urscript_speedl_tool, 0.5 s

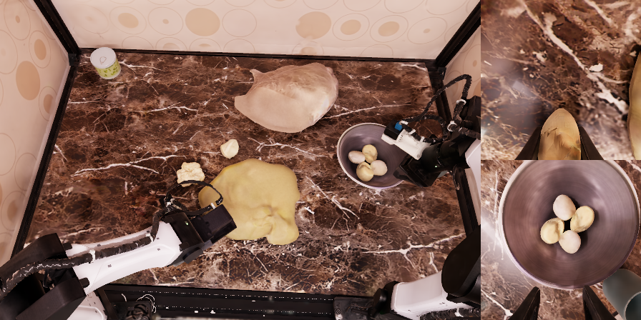R 385 741 324, -20 95 23, 66 -4 75, 45. L -123 848 174, -13 96 24, 86 -1 50, 35. Camera 866, 0 91 42, 100 0 0

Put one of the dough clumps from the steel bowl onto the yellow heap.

speedl(in_tool([0.090, 0.008, 0.071, 0.02, -0.10, -0.31]), a=5) # right
rq_move(134) # right
speedl(in_tool([-0.001, 0.000, 0.000, 0.00, 0.00, 0.00]), a=5) # left
rq_move(167) # left
